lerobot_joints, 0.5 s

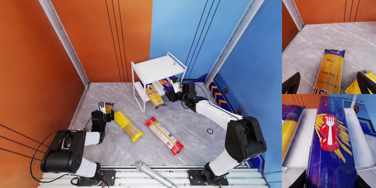R joints 15 98 68 -3 -8 -4, 478 -153 182, 76 35 -54, 41 -91 -1, 62. L joints -1 90 21 47 -8 2, 387 321 90, 92 14 -37, 11 -99 -10, 96. Camera -54 57 792, 65 0 -76, 0 -100 -1
{"right_j1.pos": 15.4, "right_j2.pos": 98.3, "right_j3.pos": 68.1, "right_j4.pos": -3.5, "right_j5.pos": -8.3, "right_j6.pos": -4.5, "right_grip.pos": 64, "left_j1.pos": -1.4, "left_j2.pos": 89.9, "left_j3.pos": 21.1, "left_j4.pos": 47.3, "left_j5.pos": -8.3, "left_j6.pos": 2.3, "left_grip.pos": 99}

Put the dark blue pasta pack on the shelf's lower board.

{"right_j1.pos": 15.4, "right_j2.pos": 98.5, "right_j3.pos": 68.7, "right_j4.pos": -3.8, "right_j5.pos": -8.1, "right_j6.pos": -4.2, "right_grip.pos": 85, "left_j1.pos": -1.4, "left_j2.pos": 89.9, "left_j3.pos": 21.1, "left_j4.pos": 47.3, "left_j5.pos": -8.3, "left_j6.pos": 2.3, "left_grip.pos": 99}
